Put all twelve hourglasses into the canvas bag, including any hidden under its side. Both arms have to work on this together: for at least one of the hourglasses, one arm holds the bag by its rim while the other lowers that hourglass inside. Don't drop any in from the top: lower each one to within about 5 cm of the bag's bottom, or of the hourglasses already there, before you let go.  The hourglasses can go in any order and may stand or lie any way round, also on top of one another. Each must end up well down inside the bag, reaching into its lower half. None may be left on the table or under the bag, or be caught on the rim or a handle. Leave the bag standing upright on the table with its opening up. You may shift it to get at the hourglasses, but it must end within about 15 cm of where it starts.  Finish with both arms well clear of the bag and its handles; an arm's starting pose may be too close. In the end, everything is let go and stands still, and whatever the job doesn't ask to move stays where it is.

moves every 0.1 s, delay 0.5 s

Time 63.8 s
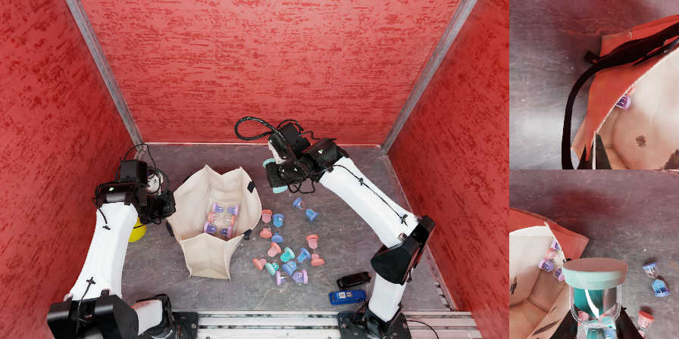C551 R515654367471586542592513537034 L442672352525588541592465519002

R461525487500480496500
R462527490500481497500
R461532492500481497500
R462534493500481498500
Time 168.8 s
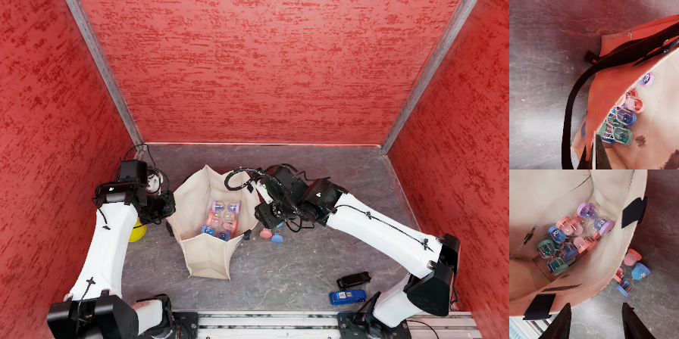C551 R510665344460584536578510562048 L442672352525588541592465519002

R516509515503522513500
R517510514503520512500
R517514515502520511500
R514515518503521512500
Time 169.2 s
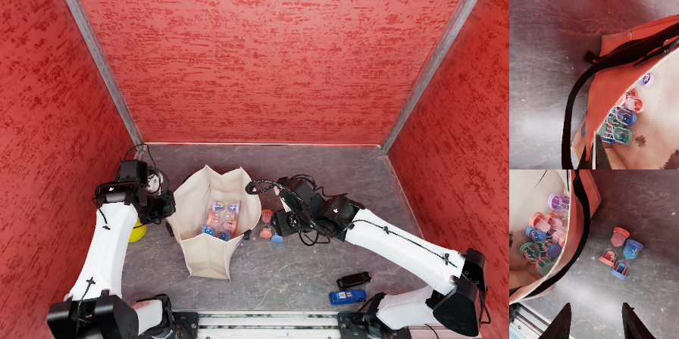C551 R522674342463584539590521539048 L442672352525588541592465519002

R512515518503520511500
R509519520503519510500
R505516523505517510500
R503517524505515509500
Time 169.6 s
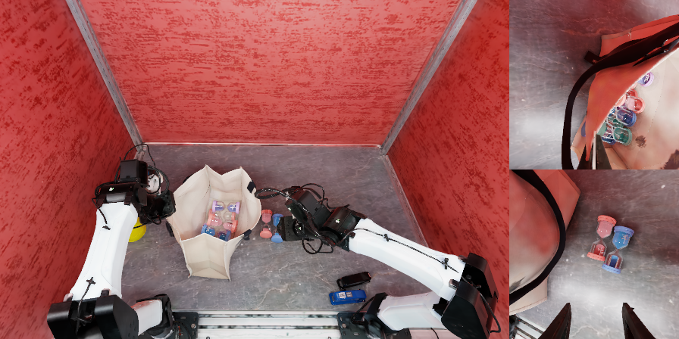C551 R527684342465584541594527522048 L442672352525588541592465519002

R503512522505513507500
R500505523506510506500
R497501524507507505500
R497501523507506504500
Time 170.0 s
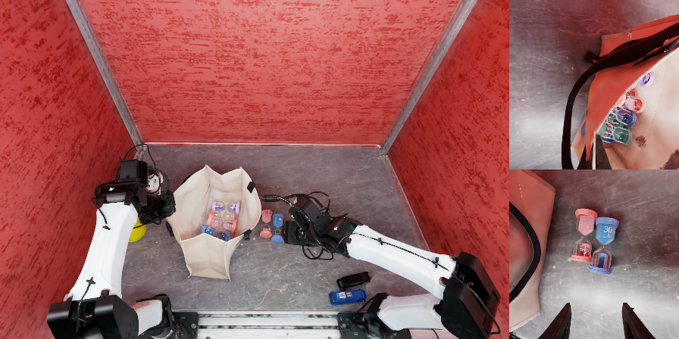C551 R531694343467585542594533506048 L442672352525588541592465519002

R499502521506505503500
R500500519506505502500
R501499518506505502500
R501499517505505502500
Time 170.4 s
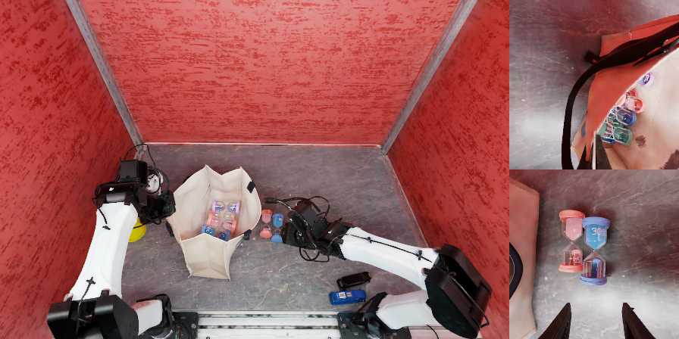C551 R531702345468584544593537498048 L442672352525588541592465519002

R502499517505505502500
R502499516505505502500
R502496514505504502500
R503494513505504502500
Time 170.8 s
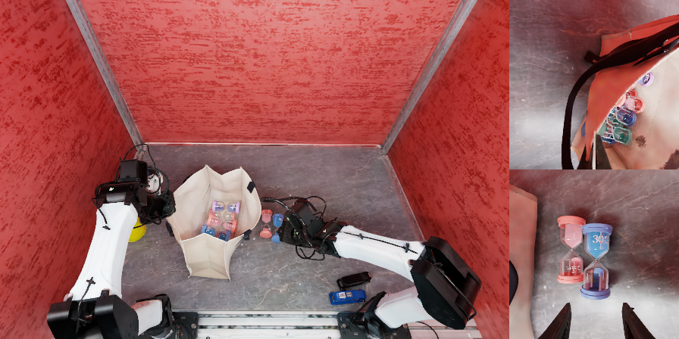C551 R529705348468584545593538497048 L442672352525588541592465519002

R504493512505504502500
R505494511505504501500
R505494511505504501500
R505494510504504501500
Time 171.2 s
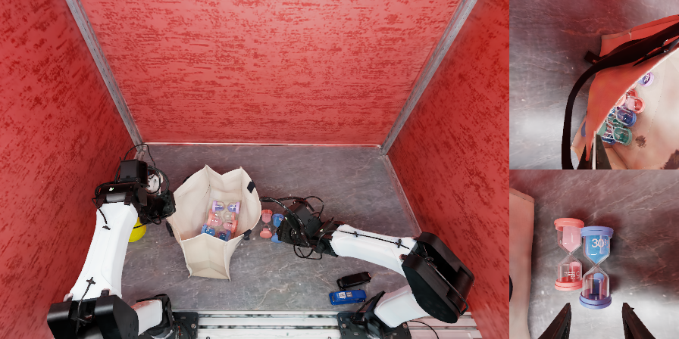C551 R529707350468583545592538496048 L442672352525588541592465519002

R504494509504503501500
R503495507503502501500
R501496504
R501496502
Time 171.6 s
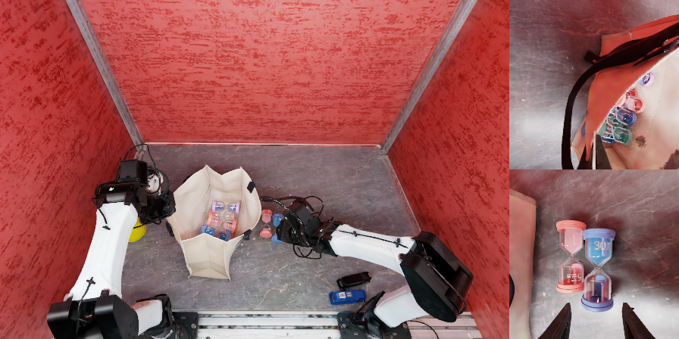C551 R528707350467583546592539496048 L442672352525588541592465519002

R500497500
R500497500
R500497500
R500497500
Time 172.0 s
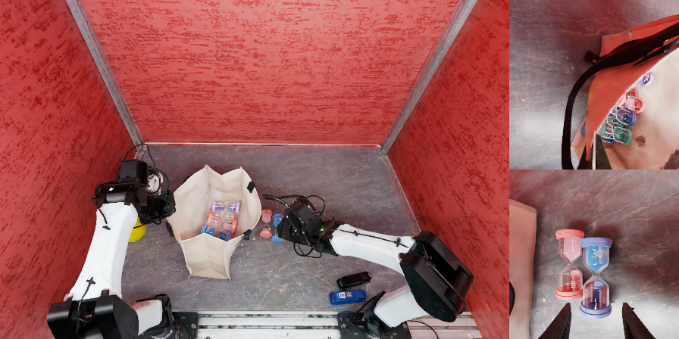C551 R529707352468581548592539494048 L442672352525588541592465519002

hold
hold
hold
hold
R496512508500501499500
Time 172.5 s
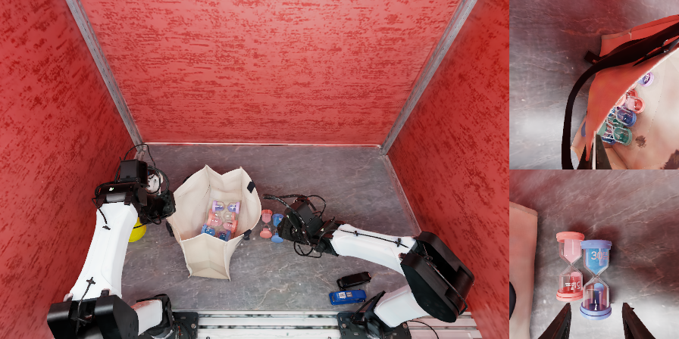C551 R529706353468581549592540494048 L442672352525588541592465519002

R492524517
R492525518
R490526520
R485519524503500501500
R482517524504500502500
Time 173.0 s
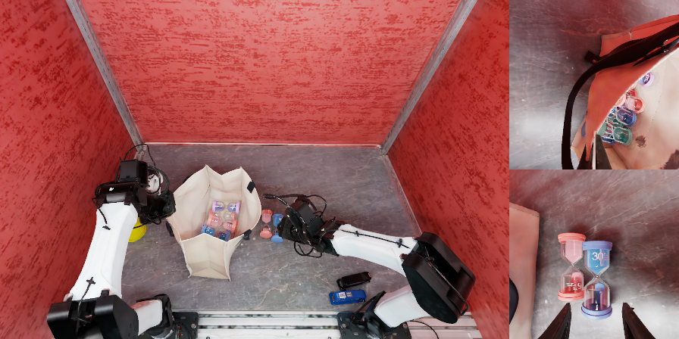C551 R529706353468581550591540494048 L442672352525588541592465519002

R484518521
R489511516502499501495
R491507513502499501495
R494507510501499500492
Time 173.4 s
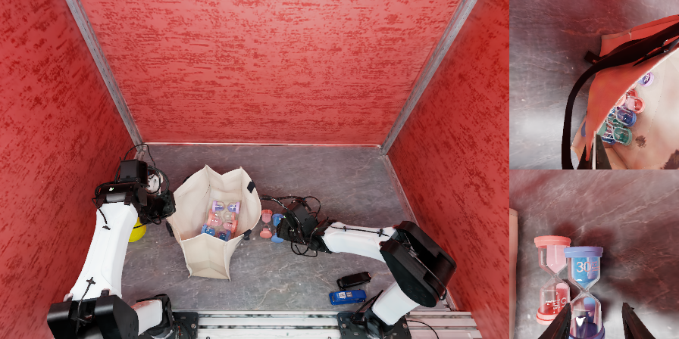C551 R529715356471583548592538492048 L442672352525588541592465519002

R494507507501499499492
R494508506500499499492
R495508505500499499492
R499495497499499499492
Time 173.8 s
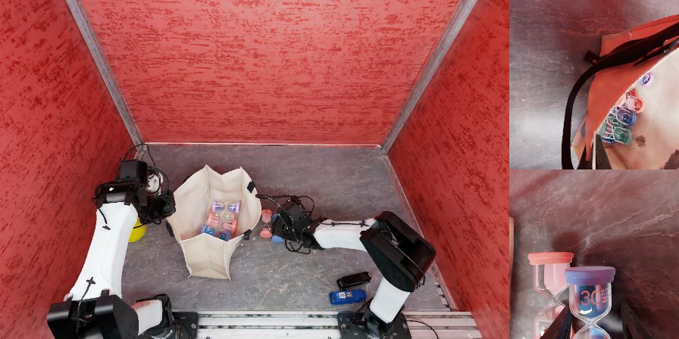C551 R526719361470581550592539492045 L442672352525588541592465519002

R504482490499499499495
R506468486499499498495
R506457486500499499506
R504449487501497498500
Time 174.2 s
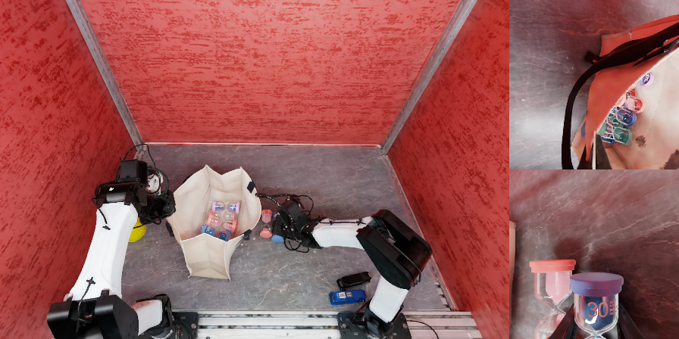C551 R525720363469580551591540492036 L442672352525588541592465519002

R501445487501494496500
R497445490502492495500
R496448492503491495500
R498470493501493495500
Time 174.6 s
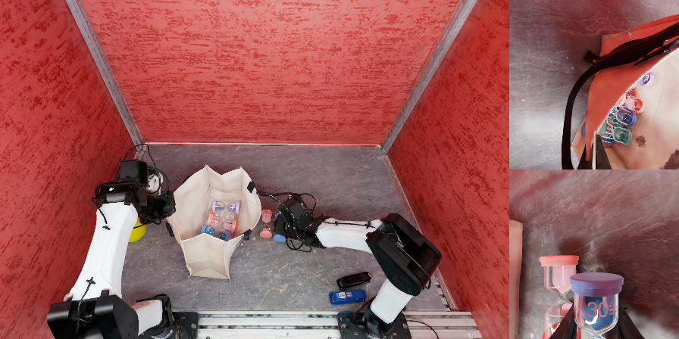C551 R527714361469580551591540492035 L442672352525588541592465519002

R500488493499495495500
R500498494499497496500
R497498497500497497500
R495495500501497499500
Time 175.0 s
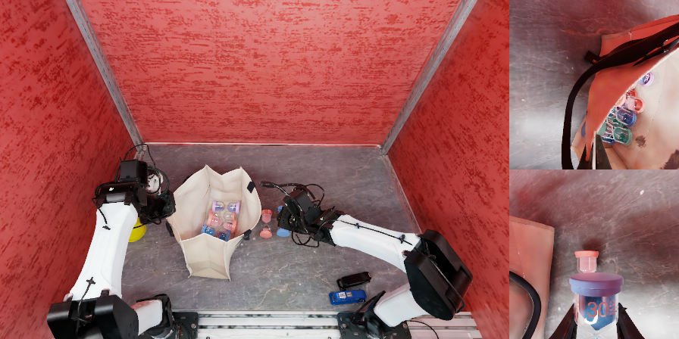C551 R527696359468579552592540497035 L442672352525588541592465519002

R494494501
R494494502
R495494502
R497498501
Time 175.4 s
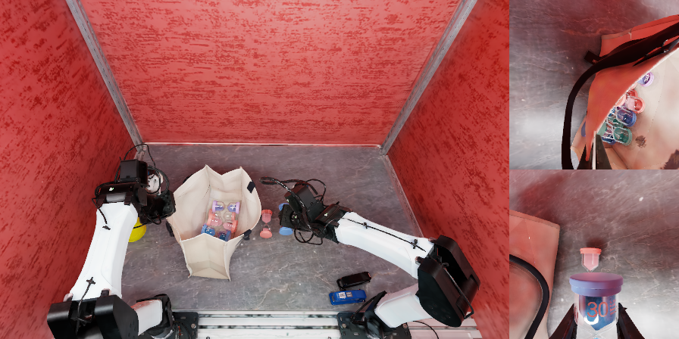C551 R528692357469581551593536499035 L442672352525588541592465519002

hold
hold
hold
R497487501502497498500
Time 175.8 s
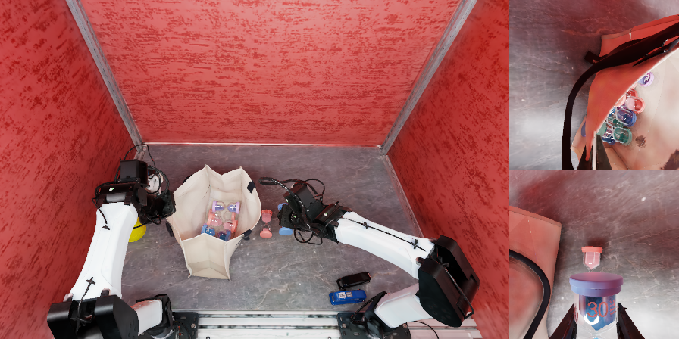C551 R527691357468580550593536502035 L442672352525588541592465519002

R495473501503493497500
R490451501506486495500
R489439499508481493500
R486437494508477491500
R484441490507475489500
R479454488505474488500
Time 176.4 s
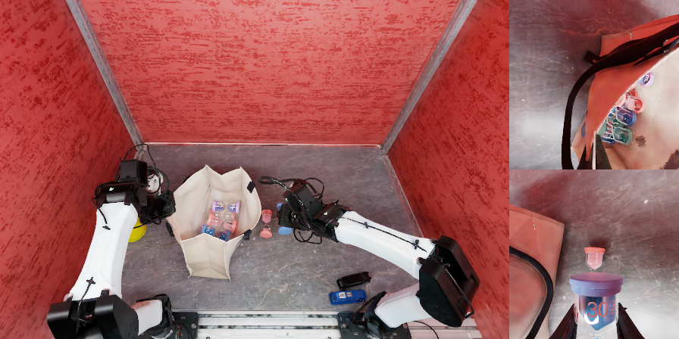C551 R526689357468580551594535504035 L442672352525588541592465519002

R474468489504474486500
R468487490502474485500
R465497490501474485500
R474503492500481488500
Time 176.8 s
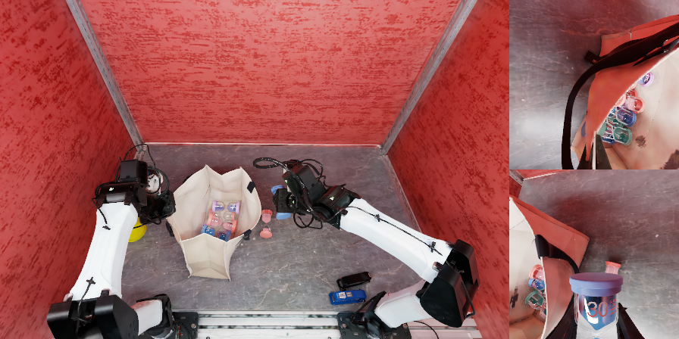C551 R520667360462575555592530523035 L442672352525588541592465519002

R472507493500481490500
R468509495501480491500
R471508496501483493500
R467516497501482493500
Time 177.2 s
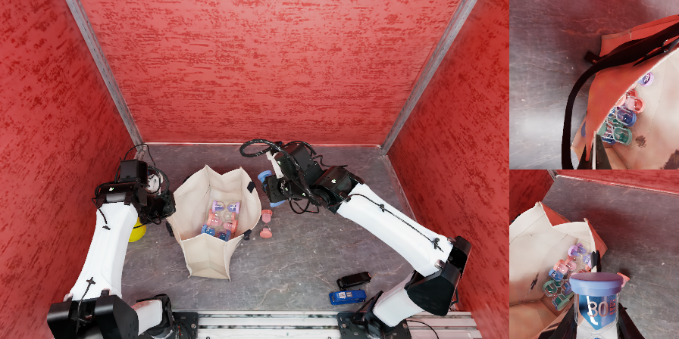C551 R510651359456573551586518548035 L442672352525588541592465519002

R467522497500481492500
R469520499500482494500
R469527500500481494500
R470531500500481494500
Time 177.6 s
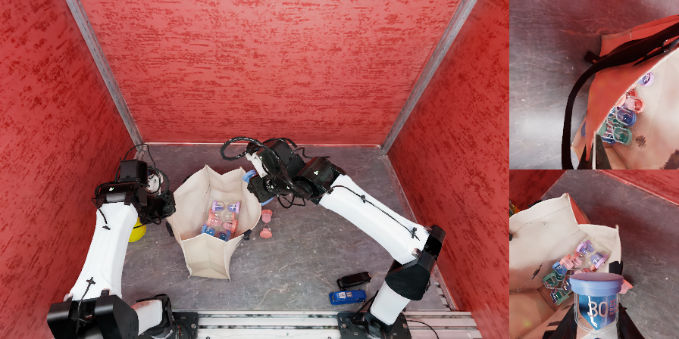C551 R500650359454576546577508564035 L442672352525588541592465519002

R470530500501482495500
R469534502501481496500
R470536502500481497500
R472533504500482498500
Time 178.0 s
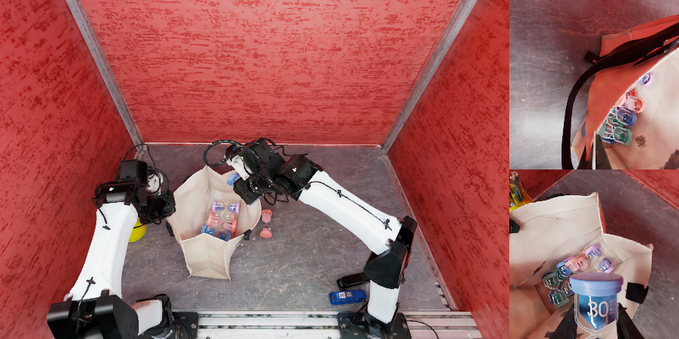C551 R490655359452578540565501576035 L442672352525588541592465519002

R473535506500482499500
R476537507500482499500
R479536507500483499500
R481539508500483500500
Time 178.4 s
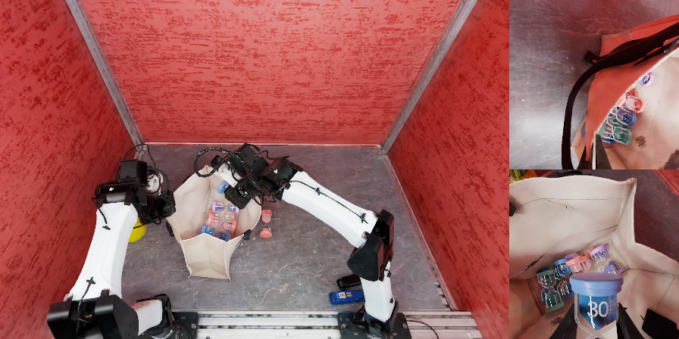C551 R483666360453582533552496585035 L442672352525588541592465519002

R483538509499484500500
R486536509499486501500
R490528507498489501500
R492524505498490502500
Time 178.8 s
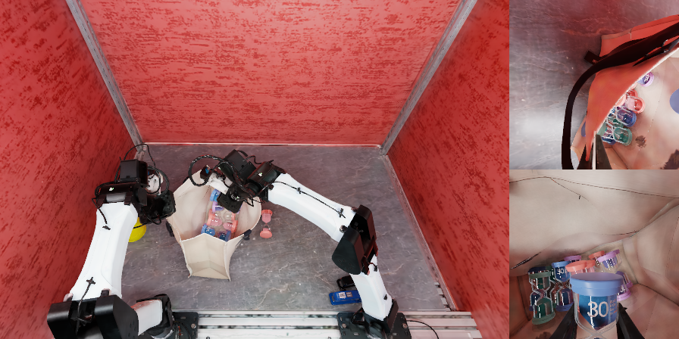C551 R476677362452584525537493593035 L442672352525588541592465519002

R493520504498491502500
R493518504498492502500
R494519504497493502500
R495518503497494502500
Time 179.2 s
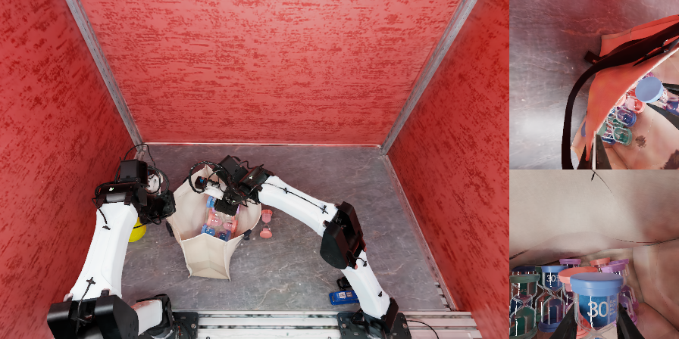C551 R472688364452585519524491597035 L442672352525588541592465519002

R496516502497495502500
R496515502497496502500
R497515501496496502500
R497517501496496501500
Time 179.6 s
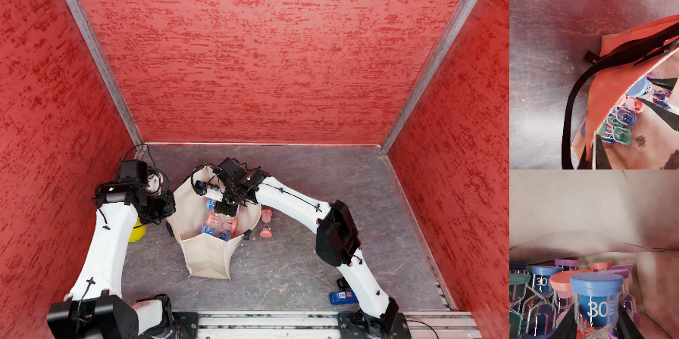C551 R471693366451585517516490598035 L442672352525588541592465519002

R498515501496497501500
R498511500496498502500
R499508499496498502500
R499506499496498502500
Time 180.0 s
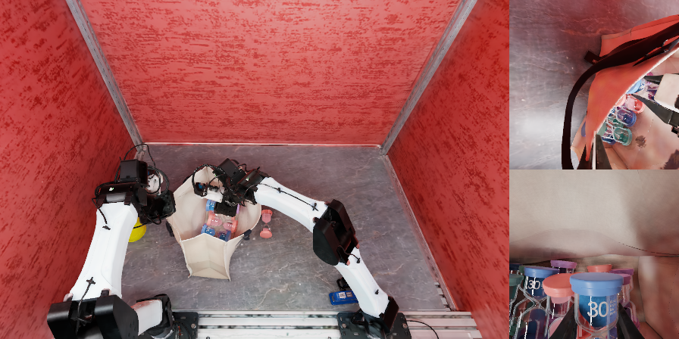C551 R470696367450585515513490599035 L442672352525588541592465519002

R500507499495499502500
R500507499495499502500
R500507499496499501500
R499507499
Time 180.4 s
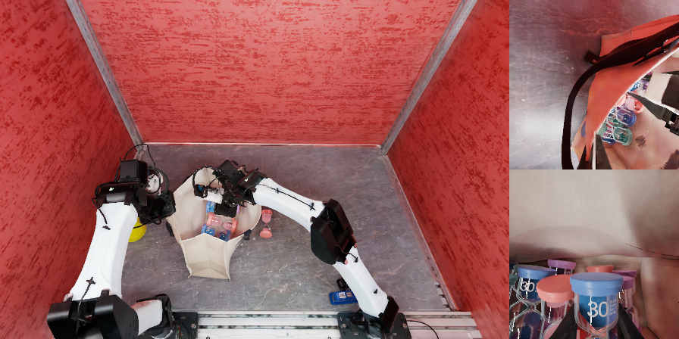C551 R470699367450586514511490599035 L442672352525588541592465519002

R499504498
R499500498
R499497499
R500497499
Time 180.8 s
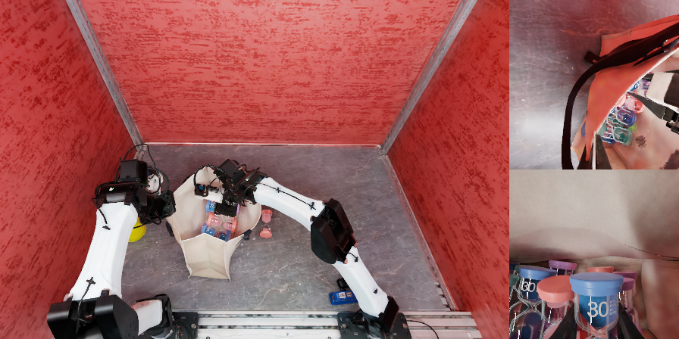C551 R470699367449585512510492599035 L442672352525588541592465519002

R500497500
hold
hold
hold
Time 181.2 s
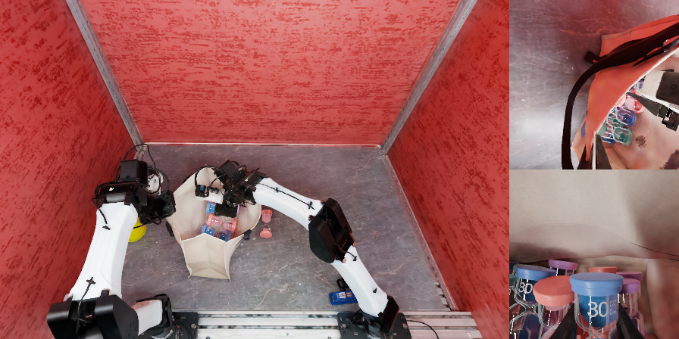C551 R470701367449585510509494599035 L442672352525588541592465519002

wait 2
R501499500500501500514
R501498500500501500514
R502492497499502500509
R504487494499504499500
R508473488497508499500
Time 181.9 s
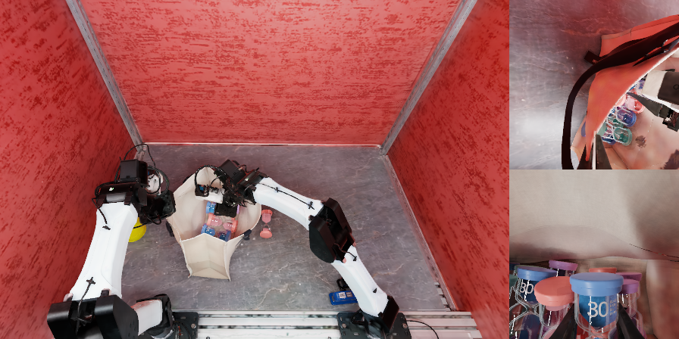C551 R470700367449585510509494599035 L442672352525588541592465519002

R513459483496512499500
R519439476495517499500
R525427471494520499500
R533426471492523499500
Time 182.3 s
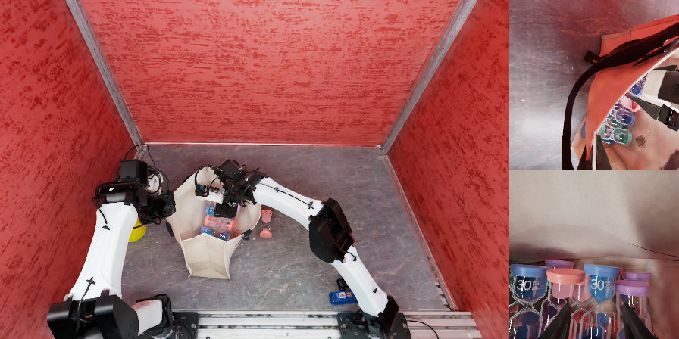C551 R470701367449585510510494599048 L442672352525588541592465519002

R541431472491525498500
R549443475489527496500
R554452476487528496500
R554464480487527496500
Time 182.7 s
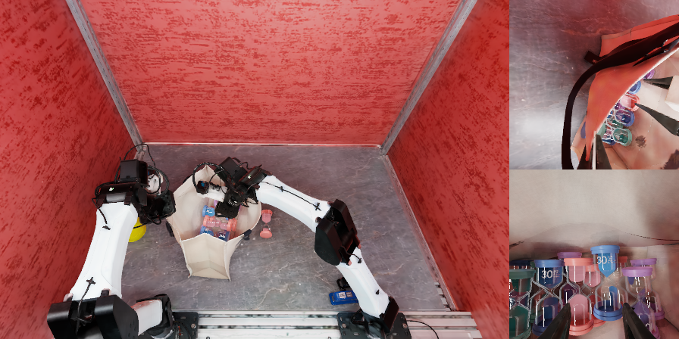C551 R473691363451587511520499598048 L442672352525588541592465519002

R554472484487526496500
R545481490490521496500
R547491494489522495506
R549497495487523495506
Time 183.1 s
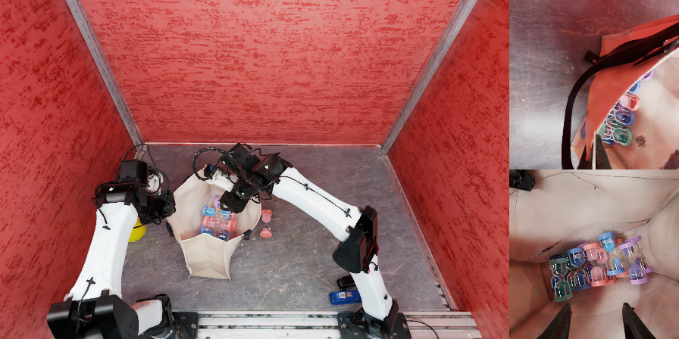C551 R482669355453587515541507591048 L442672352525588541592465519002

R551504496486525495500
R552508497485525496500
R546517499485525497500
R540524501485524497500
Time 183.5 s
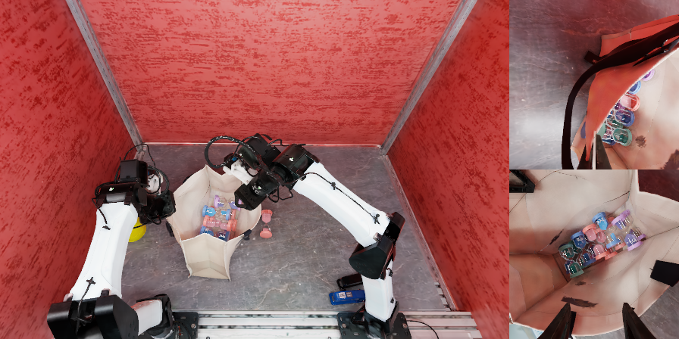C551 R495658351456589515559516579049 L442672352525588541592465519002

R532533504485524498500
R525536507486524499500
R515526506491517500500
R509525508493516500500
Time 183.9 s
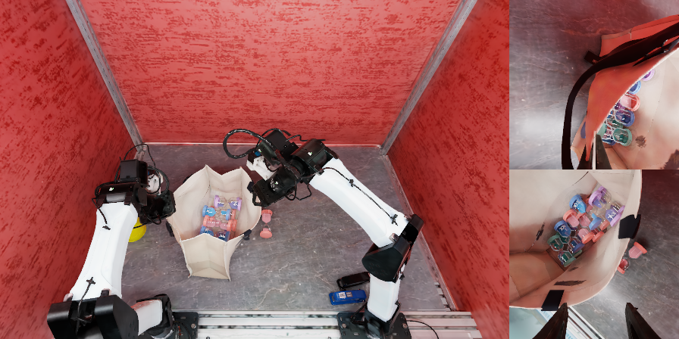C551 R509658351463592513577522560054 L442672352525588541592465519002

R504529510493516500500
R505534509492516499500
R504542510491516498500
R501548512491516498500
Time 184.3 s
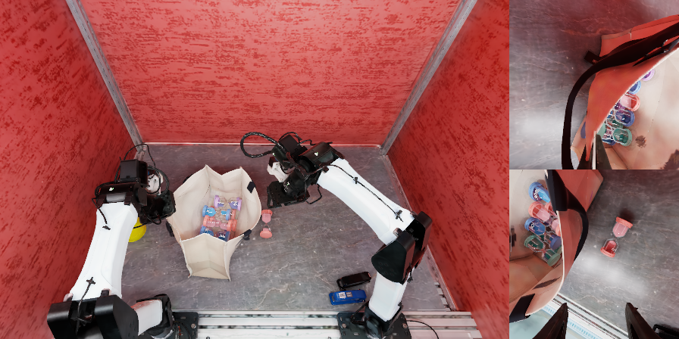C551 R520669353469595506589526536054 L442672352525588541592465519002

R500550511491514497500
R498552510491513497500
R497548509493512498500
R497545508494511498500
